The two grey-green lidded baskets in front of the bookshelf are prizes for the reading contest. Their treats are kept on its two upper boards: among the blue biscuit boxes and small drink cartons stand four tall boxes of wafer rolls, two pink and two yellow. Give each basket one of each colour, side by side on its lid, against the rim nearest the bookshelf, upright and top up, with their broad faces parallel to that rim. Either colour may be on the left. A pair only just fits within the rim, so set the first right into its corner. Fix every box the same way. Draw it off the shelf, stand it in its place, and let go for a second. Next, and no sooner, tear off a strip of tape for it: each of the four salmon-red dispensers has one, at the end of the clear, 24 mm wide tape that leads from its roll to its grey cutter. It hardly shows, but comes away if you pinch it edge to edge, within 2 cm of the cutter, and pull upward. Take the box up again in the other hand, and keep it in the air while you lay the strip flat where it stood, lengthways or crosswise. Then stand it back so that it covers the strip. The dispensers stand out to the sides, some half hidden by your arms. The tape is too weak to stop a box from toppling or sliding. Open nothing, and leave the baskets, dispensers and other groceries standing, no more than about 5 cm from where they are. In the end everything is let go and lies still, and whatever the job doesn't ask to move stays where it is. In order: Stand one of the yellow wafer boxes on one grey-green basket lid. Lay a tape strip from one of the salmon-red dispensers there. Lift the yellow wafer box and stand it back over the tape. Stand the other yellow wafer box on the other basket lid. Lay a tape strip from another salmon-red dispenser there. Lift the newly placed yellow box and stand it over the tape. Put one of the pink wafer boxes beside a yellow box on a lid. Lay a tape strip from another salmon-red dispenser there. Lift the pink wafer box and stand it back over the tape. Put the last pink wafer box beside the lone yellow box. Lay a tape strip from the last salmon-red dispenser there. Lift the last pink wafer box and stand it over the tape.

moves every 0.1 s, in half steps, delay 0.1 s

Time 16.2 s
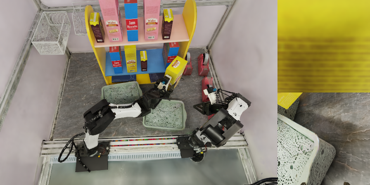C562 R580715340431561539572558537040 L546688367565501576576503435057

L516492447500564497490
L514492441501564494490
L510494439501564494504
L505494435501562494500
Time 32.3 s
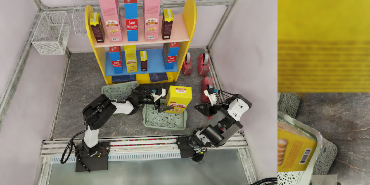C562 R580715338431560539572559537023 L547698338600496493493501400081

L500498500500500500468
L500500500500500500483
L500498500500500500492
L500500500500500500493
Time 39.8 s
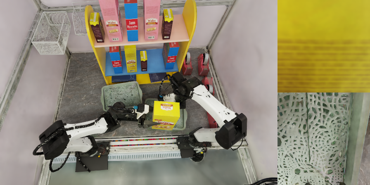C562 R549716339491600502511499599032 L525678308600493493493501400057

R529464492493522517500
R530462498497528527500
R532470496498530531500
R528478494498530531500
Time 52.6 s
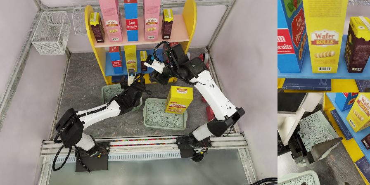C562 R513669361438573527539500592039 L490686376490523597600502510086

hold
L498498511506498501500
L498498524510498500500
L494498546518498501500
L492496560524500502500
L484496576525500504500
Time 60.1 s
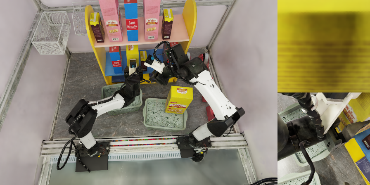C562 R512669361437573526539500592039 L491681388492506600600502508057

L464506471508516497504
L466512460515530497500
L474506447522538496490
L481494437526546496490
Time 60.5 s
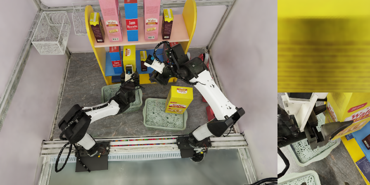C562 R512669361437573526539500592039 L486685382501503600600502499057

L486480436528550494504
L480470452524554495500
L479470464516556498490
L482478476507558503490
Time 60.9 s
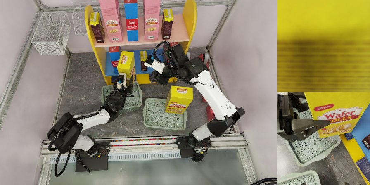C562 R512669361437573526539500592039 L479681375525492596597500475057

L491494474497562507504
L501518477488564514500
L505536476479566515490
L508542480476566518490
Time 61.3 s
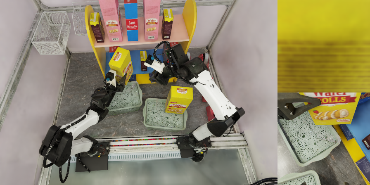C562 R512669361437573526539500592039 L475677374544492589590503456057

L508534480476568515504
L508516480481568511500
L506510478485568511490
L508518474487568509490
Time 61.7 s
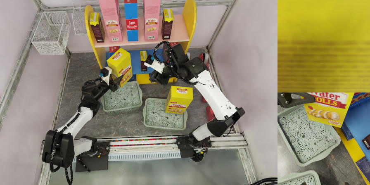C562 R512669361437573526539500592039 L471678375569503573573503431057

L509526471489568508504
L511532467490568507500
L514532468494568505500
L516538468497562502490
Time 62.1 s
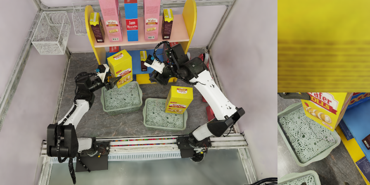C562 R512669361437573526539500592039 L471680373584507553553502415057

L518540470498554501490
L514538472500546500490
L508526477502534499504
L504520482500526497500
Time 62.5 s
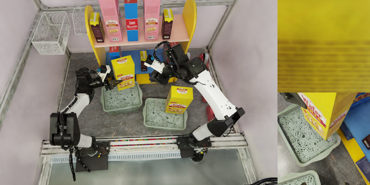C562 R512669361437573526539500592039 L474685371594508533533501406057

L503520483500522497490
L503520488500520497490
L504522492500520497490
L504518492503518498504
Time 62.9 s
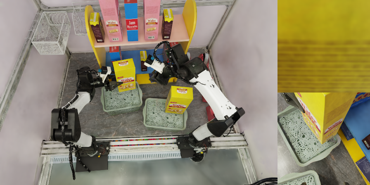C562 R512669361437573526539500592039 L475688370597507525525500403057

L503514493503514498500
L500510490503510498490
L499506491502508499490
L500508493502506499490
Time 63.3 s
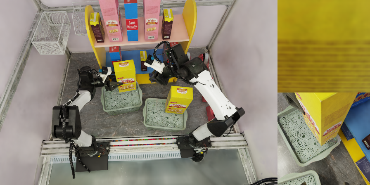C562 R512669361437573526539500592039 L476688370597506522522502402057

L498508494499506498504
L498510494
L498510494497504500490
L499508496
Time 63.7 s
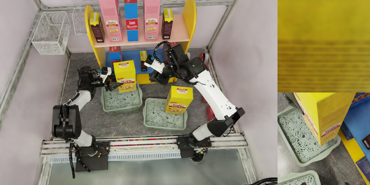C562 R512669361437573526539500592039 L476689369598506520520502402057

L499506498
L499506498
L497506500497500500504
L497506500
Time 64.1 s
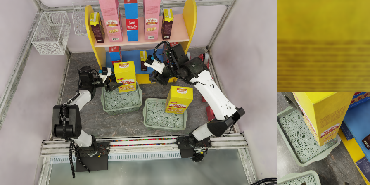C562 R512669361437573526539500592039 L476689369598505519519502402057

L498504501497498500490
hold
hold
R521502509498508497500 L500502500498498501504
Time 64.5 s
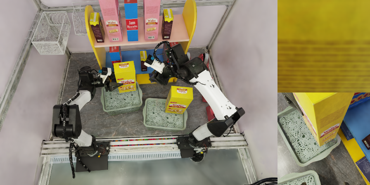C562 R513670361438574526539500592039 L476689369598505519519502402057

R545504517495516494500
R569506524491524491500 L498502501500498500490
R586506527489528488500
R588508523489530488500
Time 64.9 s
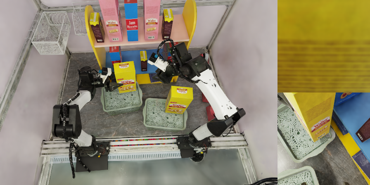C562 R522670366443576530550503587039 L476690368598505519519501402057

R590512519488530487500 L501508502500498500504
R591520516487528485500 L503520500500498497500
R593520516488530487500 L504530499499498496490
R566514509490520490500 L503524500
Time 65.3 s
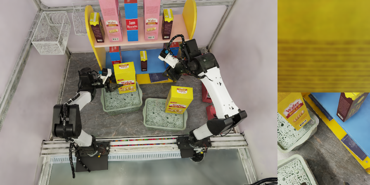C562 R536672370452581534563505577039 L476693368598505520520499402057

R565518507490520490500 L504518505
R570520508490522490500 L505512504504500499504
R587524514490526490500 L505520504
R569522509491520491500 L506520501502500499490
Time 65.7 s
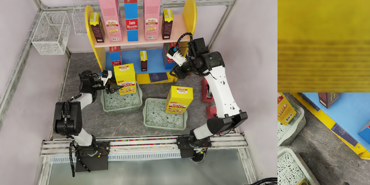C562 R547673373458583537573506568039 L476696368598504520520499402057

R566528506491520491500 L506520501
R571536505490520493500 L507516503
R583542509490524493500 L508516504503500500504
R566530506493520493500 L507512503
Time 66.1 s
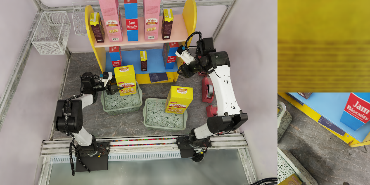C562 R559678376465585538581508558039 L476699369598504521521500402057

R560530508494518495500 L507508500503500500490
R564534513496520495500 L506508501
R577544518495524496500 L506508501
R561534515496518495500 L506508501500502500504
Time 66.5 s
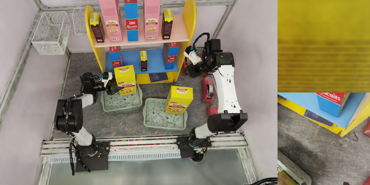C562 R569683378470587539588509547039 L475699369598504521521501402057

R550534525499518496500 L507508500
R550542538496520495500 L506506498498502501490
R558558547494526495500 L506506498
R559564561494530495500 L504506499
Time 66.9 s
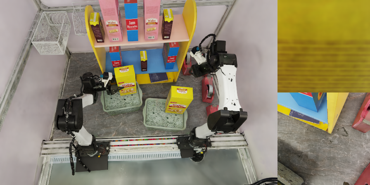C562 R575687382474587541591508541039 L476699369598503521521501402057

R548562566494530495500 L504506499497502500504
R540556572495532494500 L503506500
R532540554496526495500 L503506500497500500490
R528536556498526494500 L502504499
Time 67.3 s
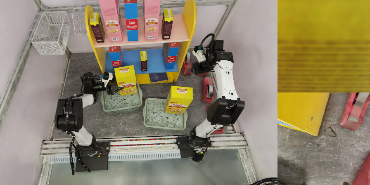C562 R581697392480590539595508529039 L476699369598503521521502402057

R524532564500526493500 L502504499
R524538577500528493500 L500506500496500501504
R521530559500522493500 L500506500
R517530557500522493500 L502502503496500501490
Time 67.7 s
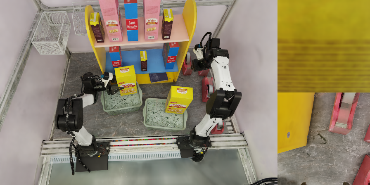C562 R585705402487591539598507517039 L476699369598504521521501402057

R514526557501522492500 L504500505
R514528564503522493500 L505498506
R513530555500522493500 L503498508497500500504
R513522538501518494500 L500498507
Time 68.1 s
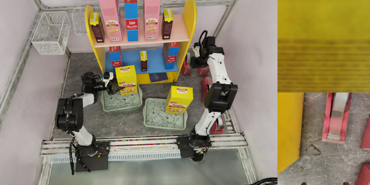C562 R586710410492592539599505509039 L477699369598504520520501402057

R511514532501516494500 L499498508498498501490
R508510529504512495500 L499496508
R508510529501512494500 L499498508
R508514524501510494500 L499498508
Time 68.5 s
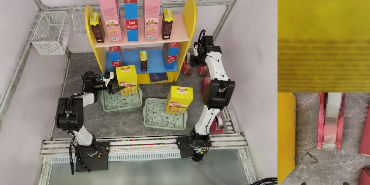C562 R586711413494592539600504505039 L477699370598504519519501402057

R505512521499510496500 L499498508
R506512518499510496500 L499498508
R504510519501510494500 L497498510
R506512518499508496500 L497498510
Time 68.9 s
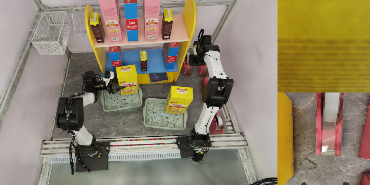C562 R587713416497592539600503502039 L478699370598504519519500402057

R505510514499506496500 L497498510
R505506511500506497500 L496498508
R504504505500506497500 L497498507
R505502504502504496500 L497498507
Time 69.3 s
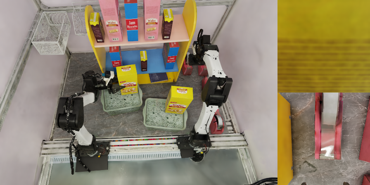C562 R587714418497592539600503501039 L478699370598504519519500402057

R505502504 L496498505
R504502502 L496498505
R503504500 L498500504
R502504499 L498500504
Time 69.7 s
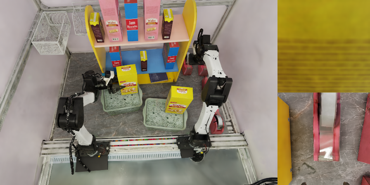C562 R587714418499591540600502500039 L478699371598504519519500402057

R500504497 L498500504
R500504497
R499504496
R498504497
